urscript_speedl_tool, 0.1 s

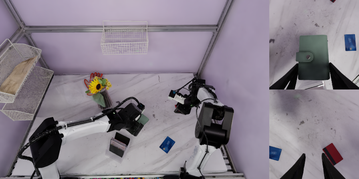R 251 793 496, -42 88 20, 45 1 89, 39. L -3 773 384, 33 87 37, 75 0 -66, 75. Camera 882, 0 78 63, 100 0 0

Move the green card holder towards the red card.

speedl(in_tool([0.000, 0.000, 0.000, 0.00, 0.00, 0.00]), a=5) # right
rq_move(154) # right
speedl(in_tool([0.063, 0.021, 0.118, 0.12, -0.01, -0.16]), a=5) # left
rq_move(62) # left
